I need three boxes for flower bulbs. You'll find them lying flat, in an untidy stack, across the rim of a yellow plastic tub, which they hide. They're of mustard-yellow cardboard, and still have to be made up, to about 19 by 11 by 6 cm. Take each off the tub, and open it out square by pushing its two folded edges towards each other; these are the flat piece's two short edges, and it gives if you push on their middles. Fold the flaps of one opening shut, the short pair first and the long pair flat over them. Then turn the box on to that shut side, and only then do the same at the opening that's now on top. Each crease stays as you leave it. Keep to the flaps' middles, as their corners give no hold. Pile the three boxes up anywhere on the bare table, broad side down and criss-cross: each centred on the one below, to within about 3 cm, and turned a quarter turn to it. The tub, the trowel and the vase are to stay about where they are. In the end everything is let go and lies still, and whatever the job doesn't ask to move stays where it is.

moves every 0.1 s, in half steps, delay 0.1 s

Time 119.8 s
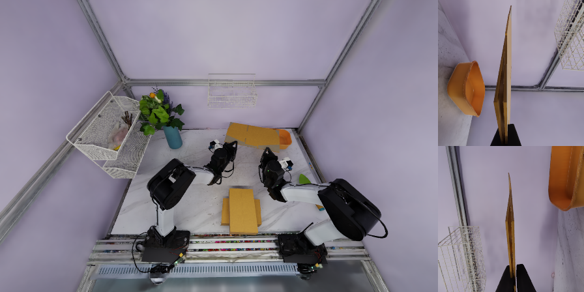C551 R566647371518503598500600497002 L525647383550503586501400503001

R500498500502500499533 L497504502
R500498500499500498522
L505494496
L506490495
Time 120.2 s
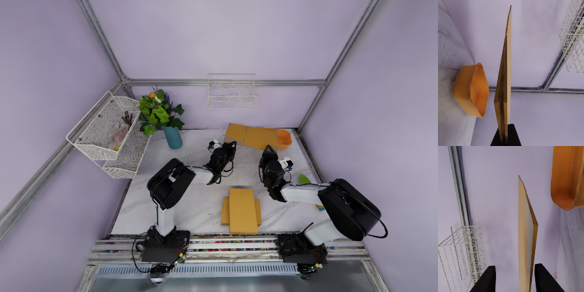C551 R566647371518502598499600498034 L524649384550506587503400505001

R501506502 L506490495
R495504471498500497509 L502490496
R489502442499500498509 L499490498
R492500448499500498505 L499490498
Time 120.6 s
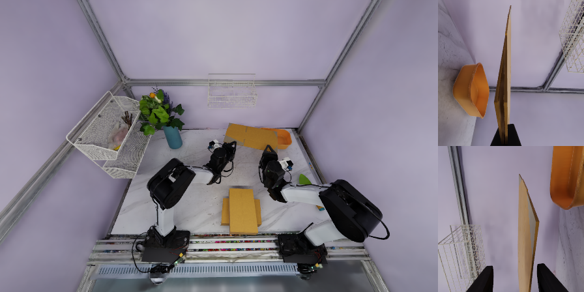C551 R564647367516503599500600497042 L524649384550505587503400504001

R499500442499504498508 L499490498
R503504436499508498508 L499492498
R505510445496508498505 L499496498
R498486456488504497508 L494486487507508512499
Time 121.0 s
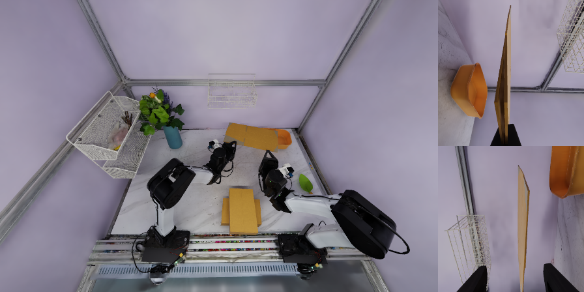C551 R561645358513502599499600498050 L524648384550504587502400504001

R496466463479498496507 L489478473511516527499
R488448456473494496511 L483468463514524537499
R479448455471490495507 L482460455517530543499
R478470456461488490511 L476464458516530546499
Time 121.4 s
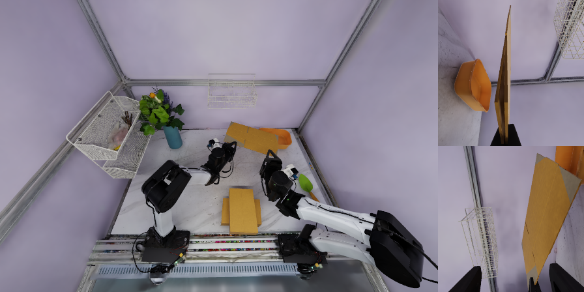C551 R559634351509505600497600495061 L523644380555505583513401497001

R479486455456488484507 L478482456514532550499
R479502468459490484506 L479498455514532553499
R478512479463490486500 L481506454516532552499
R476524489464490488500 L479508455518532552499
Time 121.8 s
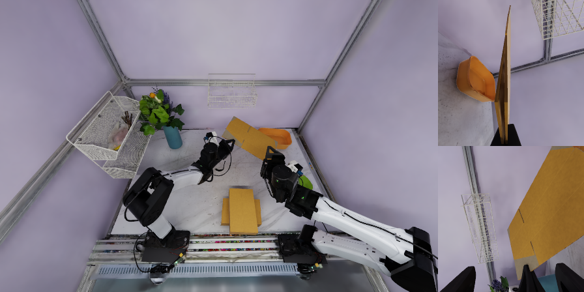C551 R554624345501518598500598482071 L520636375564507576531406483001

R471520492468490489500 L478508453520534551499
R467512493471488492500 L478504453522534549499
R467506493472488494500 L477502452523534548499
R468502495473488496506 L478502453523534545499
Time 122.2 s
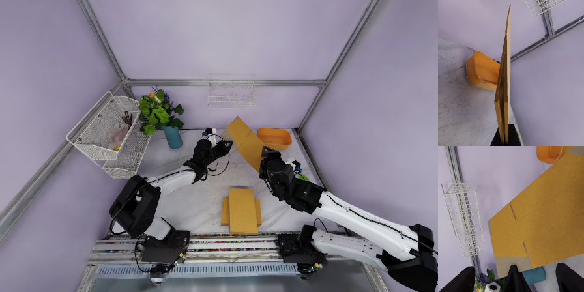C551 R549624344495531595506595469072 L517633370572513568547419466001

R468500495473488496506 L478502456525534544499
R467502493473488496505 L478500459528534542499
R467502493473488496500 L479496461531534539499
R465502492475490497500 L479488461534536537499
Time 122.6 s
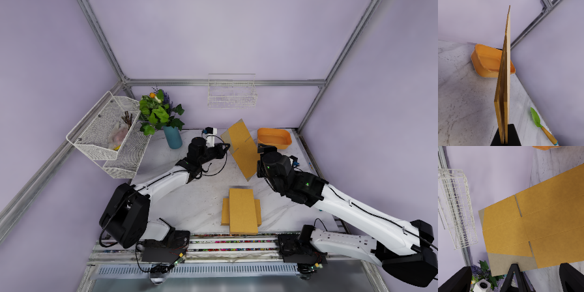C551 R544621344489541591510591460078 L514633365578520559556435449001

R467502493475490497500 L480480462536536535499
R465502492475490497500 L480478462539536533499
R467500493473490496500 L480478462541536532499
R468500492475488494506 L480490465541536529499
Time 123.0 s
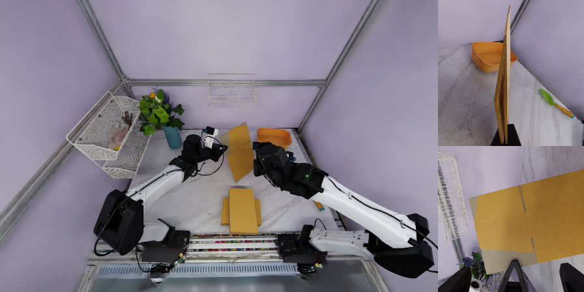C551 R538618343483551584514586451079 L510632360583525550556459428001

R468500492475488494506 L481496469542536527499
R471504490475490494505 L483500473542534523499
R474506493478492495500 L487498474536530520499
R479510493479494496500 L490496475532528515499
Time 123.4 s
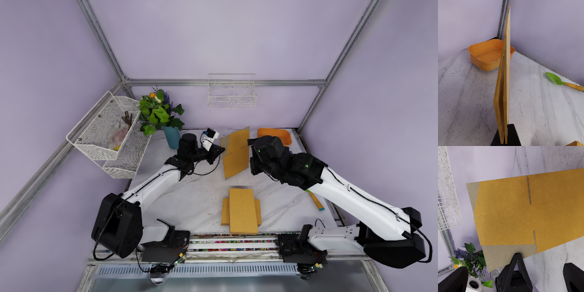C551 R533615343478559578519581444085 L507633358586526543549481415001

R488512494483496495500 L493494478522520511499
R489510496486498496500 L491494479517518509499
R488506497488498497500 L489496480517518509499
R484504500488498497500 L488496482517518509499
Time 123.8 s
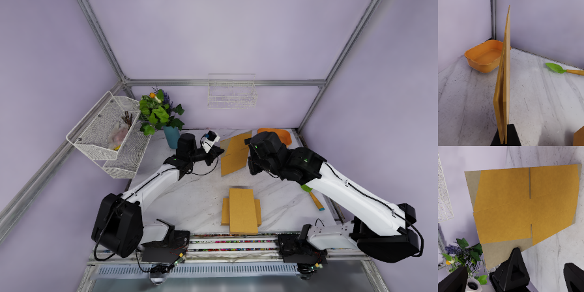C551 R531615342476563574522578441086 L507633357588527540543493410001

R483504501486498498500 L488494482519518508499
R487506500488500497500 L491492482515516506499
R493510501490502497500 L493492485508512504499
R498512501493504498500 L494490487503508500499
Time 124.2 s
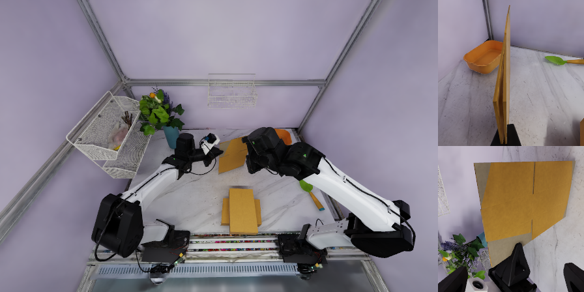C551 R528614342473566570523575438086 L506634356589527537537503407001

R500512503496504498500 L496490488500506500499
R499510506496504498500 L494488489
R499510506 L495488491
R499508506 L495488491
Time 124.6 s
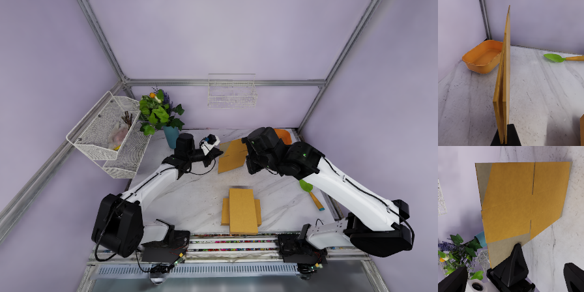C551 R528615341474567569524574437086 L506634355589528535535505407001

R501504504 L498488494
L499494496
R501498502
R501498502
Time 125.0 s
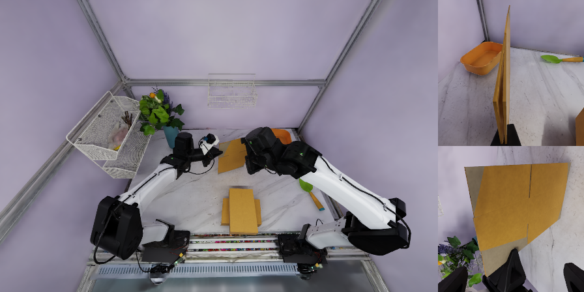C551 R528616341475568569524573436086 L505633354590527534534504406001

hold
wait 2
R491506527492500496500 L500504503
R481512556484500493500 L500508503
R472518577477500490500 L500512503
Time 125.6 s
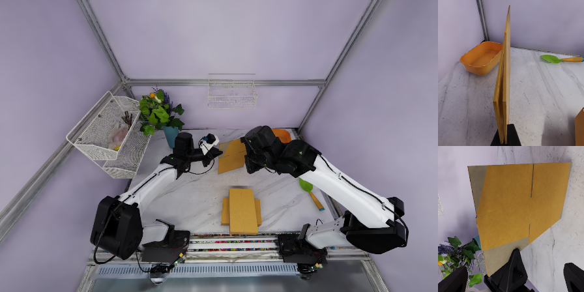C551 R527615344475569568523572435086 L505633354590527534534504406001

R484526551480496491500 L500512503
R488542536473494488500 L501516504
R490552529466492486500 L499522506
R488542533470494488500 L501524504
